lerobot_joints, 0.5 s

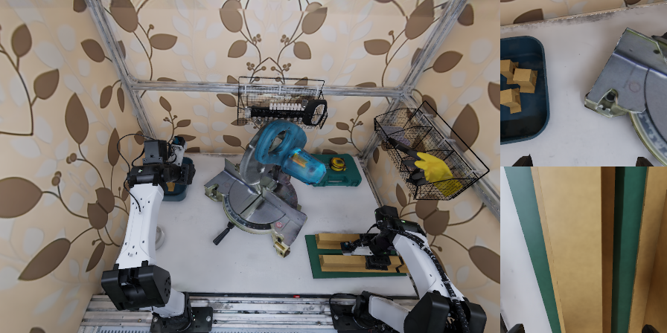R joints -14 68 48 -68 1 -99, 172 -349 92, 2 -2 -100, 100 -9 2, 74. L joints 7 88 97 -56 13 14, 409 313 300, 68 -15 -72, -22 -98 0, 64. Camera -92 96 909, 65 -2 -76, -1 -100 2
{"right_j1.pos": -14.1, "right_j2.pos": 68.1, "right_j3.pos": 47.8, "right_j4.pos": -68.4, "right_j5.pos": 0.9, "right_j6.pos": -98.7, "right_grip.pos": 78, "left_j1.pos": 6.6, "left_j2.pos": 88.5, "left_j3.pos": 96.8, "left_j4.pos": -56.4, "left_j5.pos": 13.1, "left_j6.pos": 13.7, "left_grip.pos": 68}

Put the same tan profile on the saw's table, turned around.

{"right_j1.pos": -14.0, "right_j2.pos": 67.7, "right_j3.pos": 48.5, "right_j4.pos": -70.9, "right_j5.pos": 0.5, "right_j6.pos": -60.8, "right_grip.pos": 78, "left_j1.pos": 0.5, "left_j2.pos": 80.5, "left_j3.pos": 98.8, "left_j4.pos": -62.8, "left_j5.pos": 15.5, "left_j6.pos": 13.2, "left_grip.pos": 69}
